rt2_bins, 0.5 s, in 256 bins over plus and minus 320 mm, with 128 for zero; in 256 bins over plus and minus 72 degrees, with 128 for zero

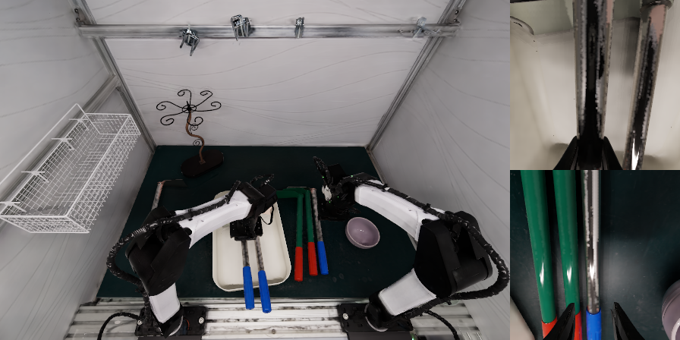R 298 -206 89, 10 8 -99, -8 -99 -9, 35. L 227 93 91, -1 11 -99, 10 -99 -11, 21. Camera -58 61 794, 64 -1 -77, -2 -100 0

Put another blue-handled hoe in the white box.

0 128 128 128 128 128 128 159 128 128 128 128 128 128 236
